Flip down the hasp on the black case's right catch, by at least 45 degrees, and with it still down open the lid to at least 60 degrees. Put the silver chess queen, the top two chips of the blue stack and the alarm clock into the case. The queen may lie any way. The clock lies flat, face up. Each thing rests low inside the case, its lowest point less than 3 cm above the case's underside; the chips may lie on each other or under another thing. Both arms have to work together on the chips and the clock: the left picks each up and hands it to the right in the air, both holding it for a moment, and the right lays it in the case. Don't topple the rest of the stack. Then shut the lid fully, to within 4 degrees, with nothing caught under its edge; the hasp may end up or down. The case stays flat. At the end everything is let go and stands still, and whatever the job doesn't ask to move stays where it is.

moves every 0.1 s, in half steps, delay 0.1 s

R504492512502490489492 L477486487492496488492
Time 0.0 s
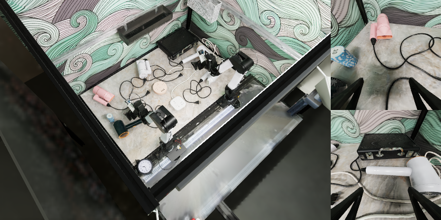C563 R565832534450543575582497557093 L438838425433554551560500580093

R506486523505480475492 L454474476486492476492
R503482525506480477495 L455470477487494477500
R496466529509474474491 L459464475483496473492
R495466528510468469492 L469478466477498463492
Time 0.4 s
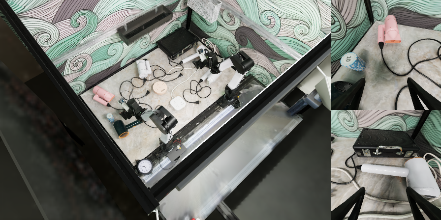C563 R567832537450549572578489562082 L429832422434561544554499584082

R498470521507474475500 L482490471477500467500
R499470523508470473492 L473488465475496464491
R499472520507466468492 L477504460471496454492
R498474518506472474495 L485508467474498459500
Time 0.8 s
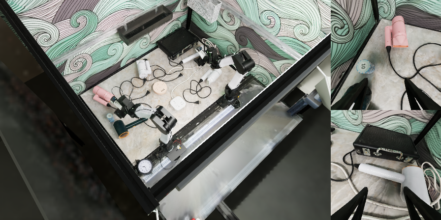C563 R568830541449554567567477570070 L421826419442573536552498586070

R498472521510470472491 L478496461476496461492
R501478519506466467491 L481494455472496456492
R502482518505474472495 L486498466477498463495
R501482523506472469492 L484496463477496463491
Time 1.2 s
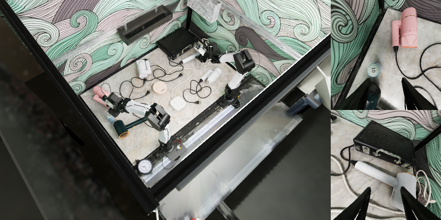C563 R569824546449558564555465576062 L411822414451583527547499588063

R502492520502468464492 L493502458476496458492
R506492530503462459488 L485514467478498461495
R507488534504460456492 L488526469482498466500
R505494533504458453491 L507548478486500473500
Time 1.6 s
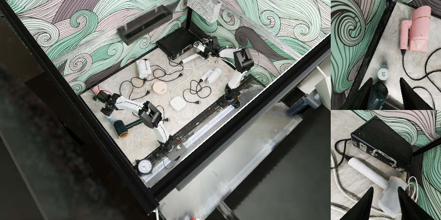C563 R570821552451564559537454581047 L405821411462590518544501590054

R503500529503458454495 L510558490491502480500
R503506529502458453500 L511542498494502487500
R504508531502460453500 L508526497496502491500
R504510534502460453500 L508516497498502494500
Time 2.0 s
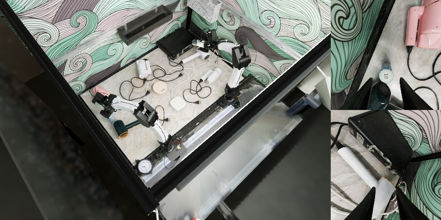C563 R569819559455572553510446583043 L405827410468593515544501590054

R508512536503460452500 L508512497498502494500
R512516538503462452500 L508512497498502494500
R513516540503462452500 L508512497498502494500
R513516540503462452500 L508512497498502494500
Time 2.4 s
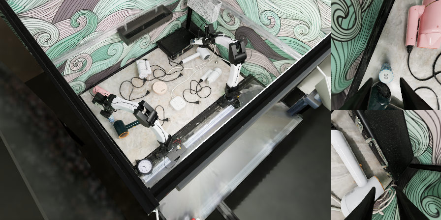C563 R568820567462579548483443580043 L405827410468593515544500590054

R512516543502462450500 L508510497
R513516523498474462500 L507506495
R515516519498476465500 L505502497
R515518514497476468500 L503500498
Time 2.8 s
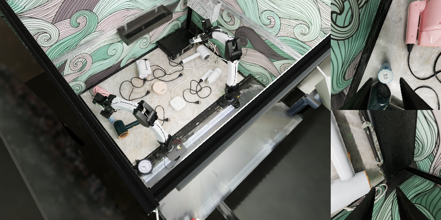C563 R569820574471584546462445575043 L406828410470594515545500589054

R509512523500476468500
R509514513497482475500
R510514508497486478500
R509512506495486479500
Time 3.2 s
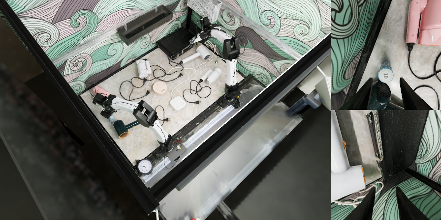C563 R569821578476586546450449570043 L406828409470594515545500589054

R505510511498486480500
R506512513498486480500
R507514510496486481500
R507514510496488481500
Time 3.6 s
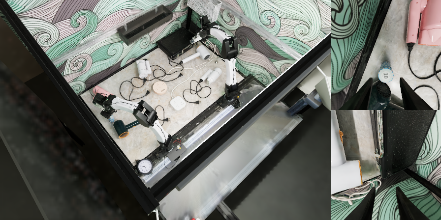C563 R570820581480587546442452566043 L406828409470594515545500589054

R505514504495490486500
R507514495495494489500
R507512493494496492500
R505510494494498495500
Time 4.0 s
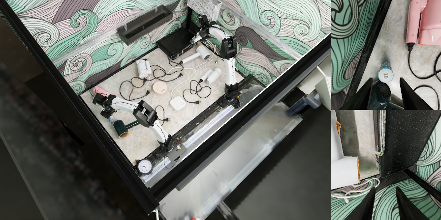C563 R570821582482587546438454564043 L406828409471594515545500589054

R504510495494498495500
R502510496495498496500
R501508497
R501504497
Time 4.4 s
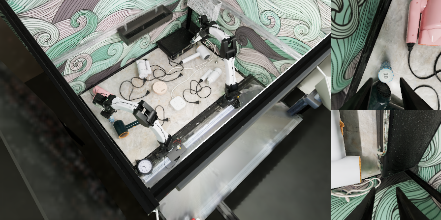C563 R571822582484589543437457564043 L406828409471594515545500589054

hold
hold
hold
hold
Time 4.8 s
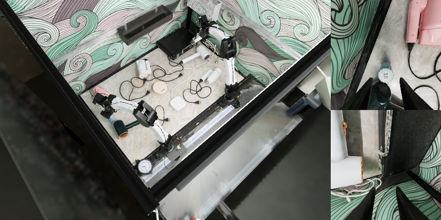C563 R571822582484589543436457564043 L406828409471594515545500589054

hold
R491510511 L499506498
R482520520 L499514498
R477528526 L499518498
R473534524 L499522498
R470532523 L499522498
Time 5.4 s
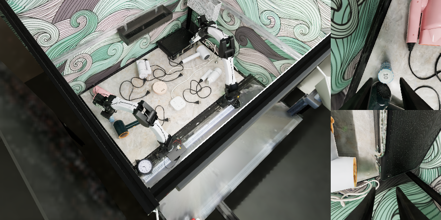C563 R569826586484589543436457564043 L406830409470594515545500589054

R467528523 L497520499
R474524518 L499522498
R479524512 L499522498
R486524505 L499524498
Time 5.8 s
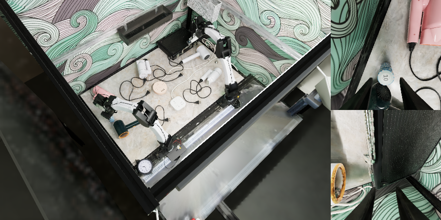C563 R565830590484589543435457563043 L406831409470594515545500589054

R491522501 L499524498
R492518498 L499520498
R490516500 L499518498
R492522498 L499516498
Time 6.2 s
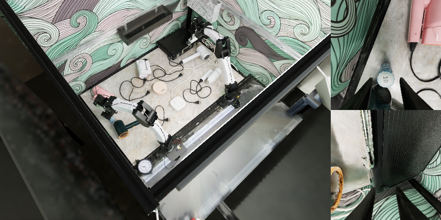C563 R564832591484589544436457563043 L406832410470594515545500589054

R494528495 L499514498
R497528492 L501514497
R496524491 L501514497
R496518491 L501512497
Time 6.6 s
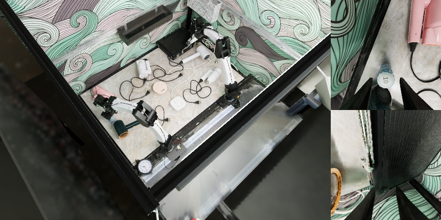C563 R564833591484589544435457563043 L406833410470594515545500589054

R496516491 L501510497
R498516489499500503516
R496516488497500502516
R497518485497500502521
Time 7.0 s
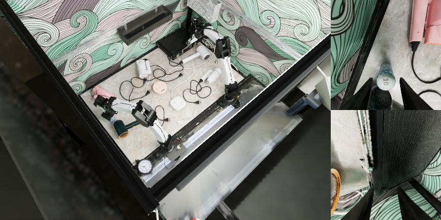C563 R564833591483587546436455562057 L406834409470594515545500589054

R502518482493500500513
R504522478492500498519
R507526475489500498513
R509530474488502496517
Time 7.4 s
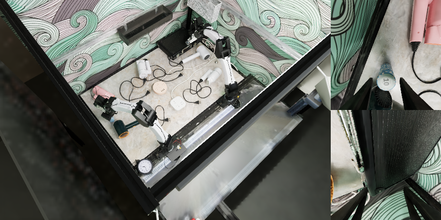C563 R562832593481585549436451560081 L406834409470594515545500589054

R511534473487502495511
R511536470484502494506
R514540468484502494500
R516540470484502494500
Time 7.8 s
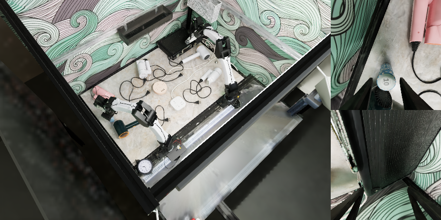C563 R561831593480584550437450559091 L406834409470594515545500589054

R516540470484502494500
R516540467483502492500
R514540468483502492500
R514540471484502494500
R514538471484502494500
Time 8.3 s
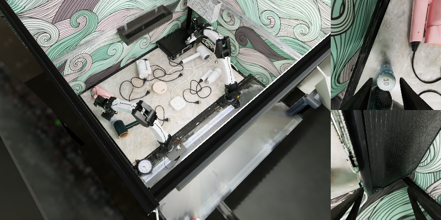C563 R562831593480584550437450559091 L406834409470594515545500589054

R512538472484502494500
R510536476485502496500
R507536478486502497500
R505534482489500498500
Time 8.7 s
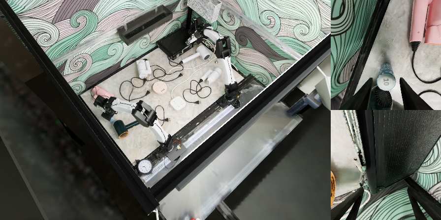C563 R563832591483586548436454561091 L406834409470594515545500589054

R499530488490500500500
R492520498
R485500510502498506500
R488490511505498504500
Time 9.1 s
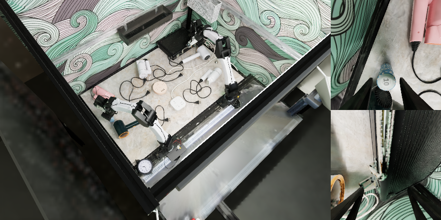C563 R564838588484590541435459565091 L406834409470594515545500589054

R492484510507500503500
R495482511507500503500
R495482511507500503500
R495482511507500503500
R495482511507500503500
R495484511507500503500
R495484511506500501500
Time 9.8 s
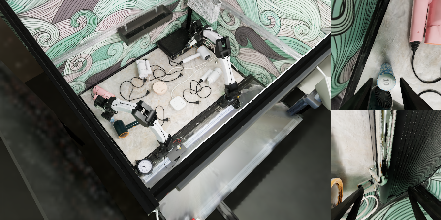C563 R564838588484590541436459564091 L406834409470594515545500589054

R496486508
R498490504
hold
R502502496
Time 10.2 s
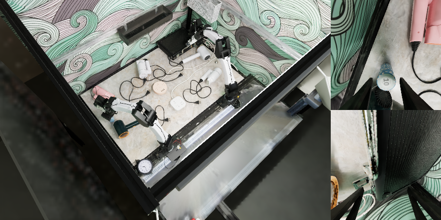C563 R563836589483589543436457563091 L406834409470594515545500589054

R502504496
R503502498
R503502498
R503502498
R502502496
R502502496
R502504496
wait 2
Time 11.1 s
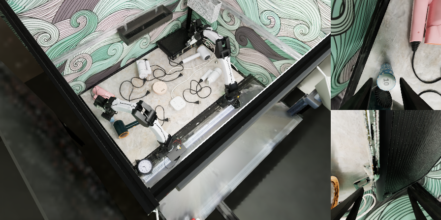C563 R564837589484589543436457564091 L406834409470594515545500589054

hold
hold
R498496501
R502472499500500507500 L500498500500500500482
R502448496500498514500 L500498500500500500482
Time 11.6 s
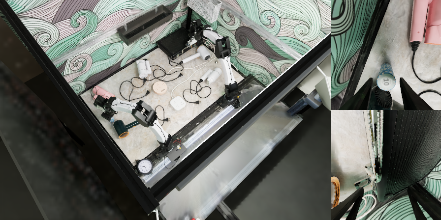C563 R564837589484589543436458564091 L406834409470594515545500589046

R500430490499498520500 L500498500500500500490
R497408485501498526500
R480408468504500527494
R465422449504500527494
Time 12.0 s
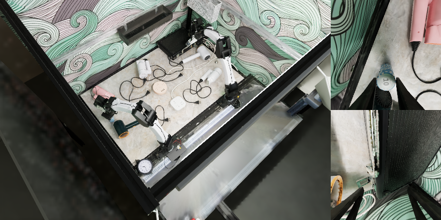C563 R562830586476588541438454563089 L406834409470594515545500589039

R466448458502502520500
R451458456503500522492
R438462453503500522492
R452466458504500519500
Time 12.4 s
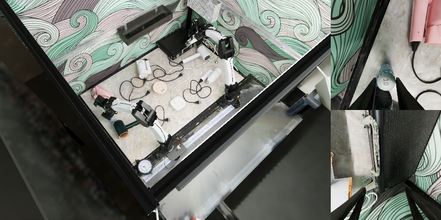C563 R558828577472587540441451565079 L406834409470594515545500589039

R455470470506502520493 L500492500
R459480480508502519493 L500486500
R473484489506504515500 L498486501
R475492495506502513494 L497480502
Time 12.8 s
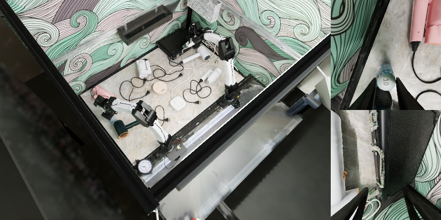C563 R553830571468586539443450565072 L407834409471595514545500589039

R478494503508502512494 L495478503
R482500502508502512500 L493474505
R483494504507502510500 L492474506502500506500
R486490507507502510500 L490476507502500506500
